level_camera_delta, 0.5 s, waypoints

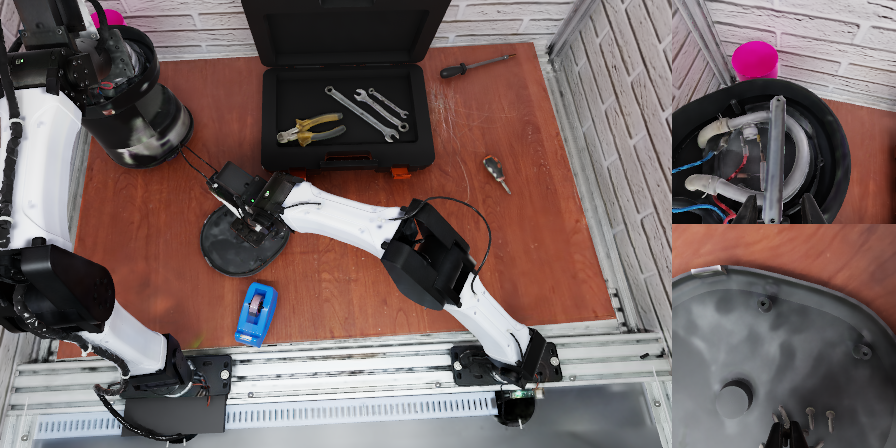R -164 817 308, -33 92 20, 57 3 82, 4. L -376 555 507, -23 64 73, 96 0 29, 24. Camera 856, 1 94 35, 100 -1 0

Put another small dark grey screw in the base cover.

R490513508504498502496 L500500500500500500499
